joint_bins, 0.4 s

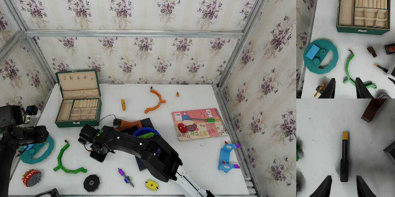R joints 62 134 110 -51 -2 -4, 231 157 34, 10 26 -96, 92 -39 0, 40. L joints 20 62 63 -62 6 10, 245 374 202, 50 6 -87, 14 -99 1, 32. Camera -113 -62 867, 65 -1 -76, 0 -100 2

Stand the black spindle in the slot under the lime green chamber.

128 130 128 131 128 128 115 128 128 128 128 128 128 92
